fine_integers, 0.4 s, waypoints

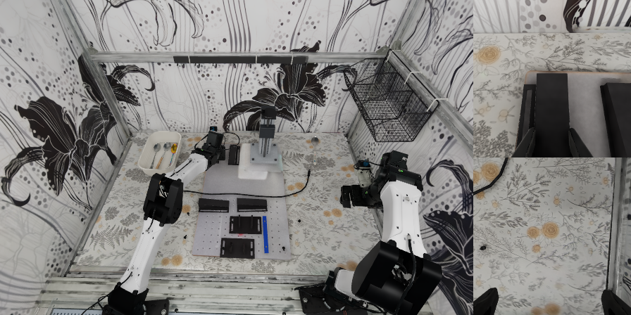R 241 -426 174, 33 -4 -94, -12 -99 0, 91. L 623 47 50, 76 -6 -65, -9 -100 -1, 29. Camera -128 -11 869, 65 -3 -76, -7 -100 -2
24137,-42595,17446,30716,-1899,5278,9069,62348,4747,4994,28236,-1345,12981,2907

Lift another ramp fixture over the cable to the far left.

24158,-42577,17449,30725,-1894,5298,9068,62879,4152,5101,27776,-1601,13349,2382
